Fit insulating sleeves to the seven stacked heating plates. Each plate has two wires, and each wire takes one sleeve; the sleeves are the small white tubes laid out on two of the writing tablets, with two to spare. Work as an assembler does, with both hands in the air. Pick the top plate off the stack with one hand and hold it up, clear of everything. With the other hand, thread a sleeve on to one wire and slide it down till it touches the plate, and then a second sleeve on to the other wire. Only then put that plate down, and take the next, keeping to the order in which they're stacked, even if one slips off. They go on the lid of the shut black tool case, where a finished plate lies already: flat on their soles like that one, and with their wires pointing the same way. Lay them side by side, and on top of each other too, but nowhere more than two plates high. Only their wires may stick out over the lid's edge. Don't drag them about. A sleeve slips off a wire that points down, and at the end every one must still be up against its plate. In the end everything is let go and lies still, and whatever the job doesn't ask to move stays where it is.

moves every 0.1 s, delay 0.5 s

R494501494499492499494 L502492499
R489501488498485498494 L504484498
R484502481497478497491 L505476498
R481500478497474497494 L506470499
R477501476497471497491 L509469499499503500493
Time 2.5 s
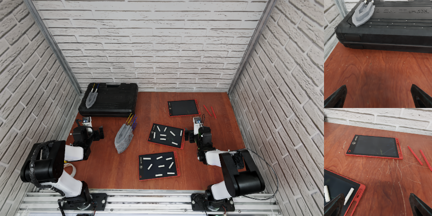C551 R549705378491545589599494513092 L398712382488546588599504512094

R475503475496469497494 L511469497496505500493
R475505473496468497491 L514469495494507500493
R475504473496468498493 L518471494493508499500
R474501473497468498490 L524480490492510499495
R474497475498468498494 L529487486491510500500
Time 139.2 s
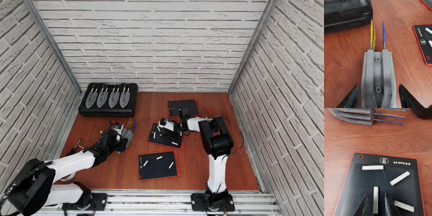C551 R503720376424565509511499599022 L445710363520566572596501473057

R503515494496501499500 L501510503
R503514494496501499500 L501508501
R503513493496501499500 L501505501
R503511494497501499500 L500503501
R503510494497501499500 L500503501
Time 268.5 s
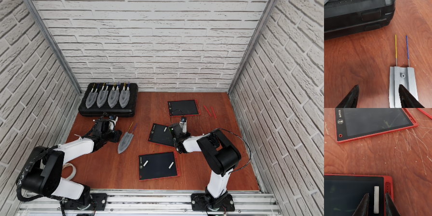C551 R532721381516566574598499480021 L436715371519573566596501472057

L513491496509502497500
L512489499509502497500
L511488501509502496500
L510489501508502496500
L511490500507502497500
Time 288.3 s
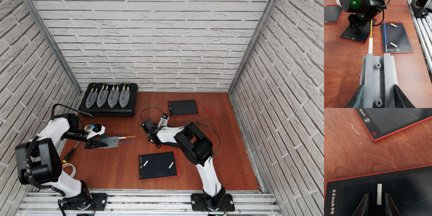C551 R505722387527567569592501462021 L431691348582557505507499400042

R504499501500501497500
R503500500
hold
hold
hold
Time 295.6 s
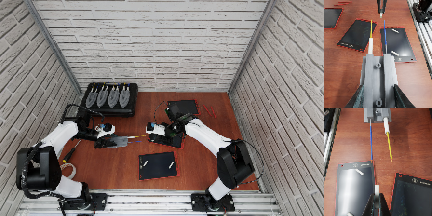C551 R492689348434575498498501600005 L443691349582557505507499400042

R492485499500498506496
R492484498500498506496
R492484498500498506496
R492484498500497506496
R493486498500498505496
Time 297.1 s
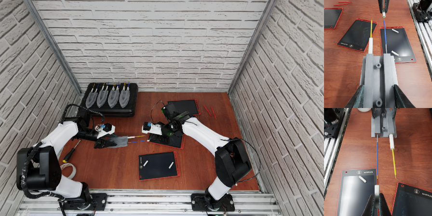C551 R487686346431572494494502600005 L443691348582557505507499400042

R499499500
R497499501
R495500501
R493500501
R494500502
R496501503
R497502504
R498503504
R498503504
R498503504
R498503504
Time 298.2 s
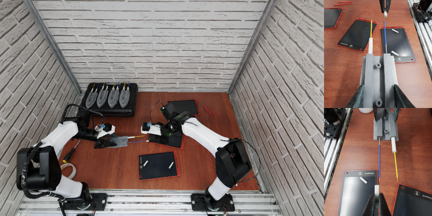C551 R486685346430571494492501600005 L443691348582557505507499400042

R498503504
R498503503
R499504502
R500504501
R501503501
R501502500
hold
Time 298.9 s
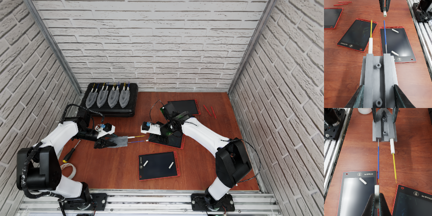C551 R485685346430571495493501600005 L443691348582557505507499400042

hold
hold
R498501499
R495501499
R492501499
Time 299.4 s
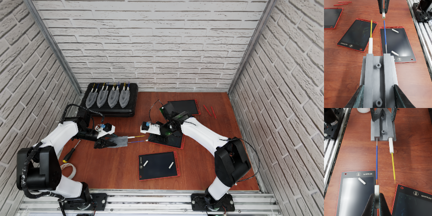C551 R485686347431572495494501600005 L443691348582557505507499400042

R494500500
R496499501
R498497502
R499497502
R499497501
R499498501
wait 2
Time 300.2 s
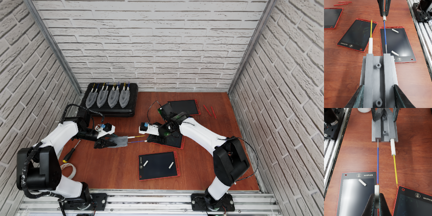C551 R484686346431572494493502600005 L443691349582557505507499400042

R486500499
R473502498
R462503497
R463504498
R469503501
R478501501
R482500501
R485500501
R485501501
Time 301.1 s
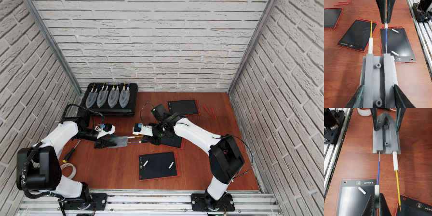C551 R473687345431573494492501600005 L443691348582557505507499400042

R486501501
R488501501
R489501501
R490501501
R490501501
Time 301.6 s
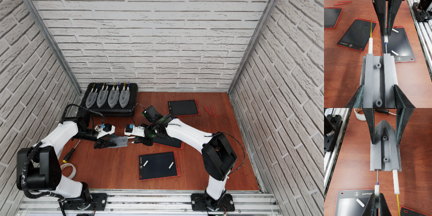C551 R466688345431572494493501600005 L443691348582557505507499400042

R492501501
R495500501
R497500501
R498500501
R498500501
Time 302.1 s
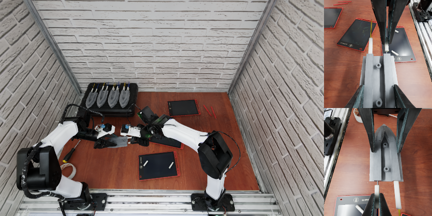C551 R462688345431572494493502600005 L443691348582557505507499400042

R498500501
hold
hold
R499500501501500500514
R499500501501500500513
R499500500501500500510
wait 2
R502501500
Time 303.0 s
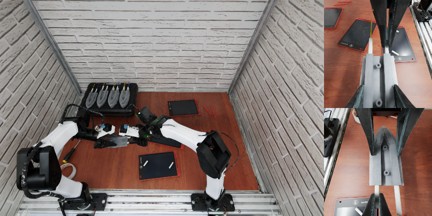C551 R461688345431572495494501600012 L442691349582557505507499400042

R508490500
R514480501
R529476502
R540475501
R546477500
R549483496 L494495509500495500490
R549492491497496501500 L489490517499491500490
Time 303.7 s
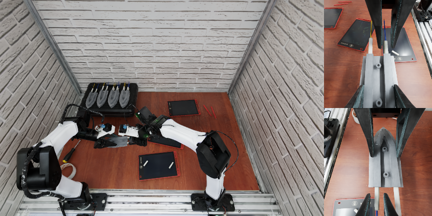C551 R460687345431573495494501600017 L442691349582557505507499400042

R547497490496496500500 L485487523500488501490
R548496490497496500500 L481485529500485501490
R549494489497495501500 L478485532499483501490
R547493487498495501500 L477486532499482502490
R547493487497495502500 L475488536499481502490
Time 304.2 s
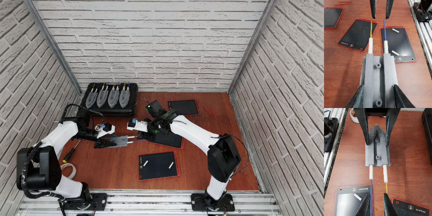C551 R476680349431572499497499600017 L441689351581557509512499401042

R547494485497495502500 L474491538498480503490
R543495485497495502500 L473494537499481504490
R530496483496495502500 L471497540499480504490
R516497481496495502500 L469499542500479505490
R507497481496495502500 L470500541500480505490
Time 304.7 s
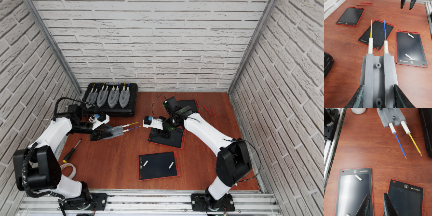C551 R494679351432573499497498600017 L434683362579557524532497405042

R505497484497496502500 L468500544501479506490
R504496485497497502500 L466499546502478506490
R504496486497498502500 L466499544502479506490
R505496486497498503500 L465499546503478506490
R506496488497498502500 L463498548503477506490
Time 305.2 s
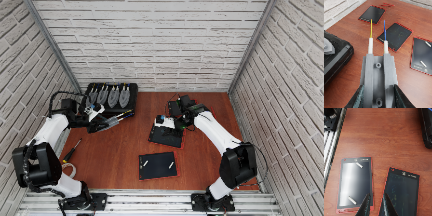C551 R502678351432573498496499600017 L427681373572558537550493414042

R505498492498499502500 L465497546504478506490
R504499496 L462496548504477507490
R504499497 L461495549504476507490
R504499497 L462494547505477507490
R504499497 L460494548505476507490
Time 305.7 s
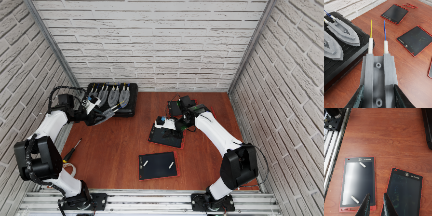C551 R503677348431572495493500600017 L417683387561561550569490429042

R504499497 L459493549505475507490
R504499497 L460491548505476508490
R504499497 L459491549506476508490
R504499497 L458490549506475508490
R503499497 L460490546506476508490
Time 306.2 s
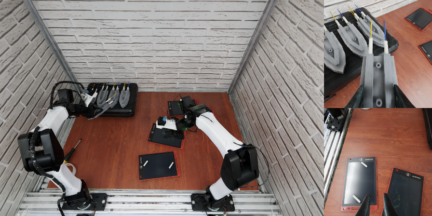C551 R504677348431572495493500600017 L409685401547565560584489446042

R502500498 L460492546506475508490
R502501499 L459494547506475508490
R502501499 L461494545506476508490
L462498545506477508490
R501500500 L463502543506478508490
